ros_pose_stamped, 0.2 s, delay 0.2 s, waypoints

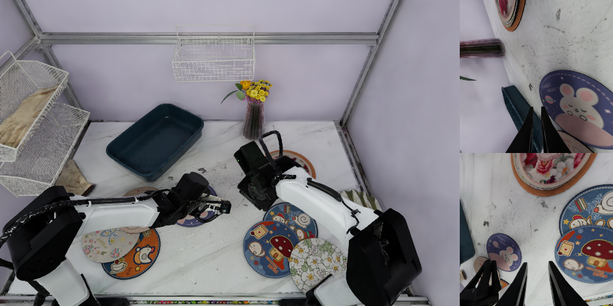R 284 -140 137, 35 8 -93, -59 -75 -29, 29. L 330 19 88, 69 -24 -68, -64 23 -73, 9. Camera -129 -74 824, 64 1 -76, 0 -100 0
right_pose: {position: {x: 0.2837, y: -0.1399, z: 0.1367}, orientation: {x: -0.923, y: 0.338, z: -0.154, w: 0.099}}
right_gripper: {position: 0.0290}
left_pose: {position: {x: 0.3295, y: 0.0189, z: 0.0875}, orientation: {x: -0.531, y: 0.747, z: -0.324, w: 0.233}}
left_gripper: {position: 0.0090}

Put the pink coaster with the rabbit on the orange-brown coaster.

right_pose: {position: {x: 0.2918, y: -0.0793, z: 0.1291}, orientation: {x: -0.934, y: 0.300, z: -0.157, w: 0.111}}
right_gripper: {position: 0.0297}
left_pose: {position: {x: 0.3226, y: 0.0738, z: 0.0809}, orientation: {x: -0.537, y: 0.748, z: -0.325, w: 0.215}}
left_gripper: {position: 0.0000}
